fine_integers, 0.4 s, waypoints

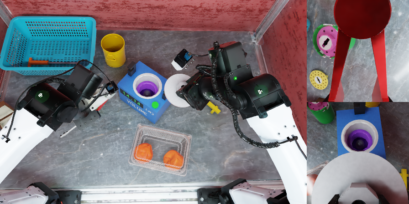R 296 -125 288, 40 45 -80, 75 -66 0, 36. L 261 162 210, 35 -2 -94, -77 -57 -28, 43. Camera 13 2 851, 39 -6 -92, -2 -100 6
29589,-12461,28840,-25129,-11303,-8384,3593,26130,16175,20996,-26138,13745,-4788,4282

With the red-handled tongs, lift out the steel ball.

29602,-12456,28813,-25128,-11303,-8388,2604,30657,9228,27588,-27328,12093,-10945,4154
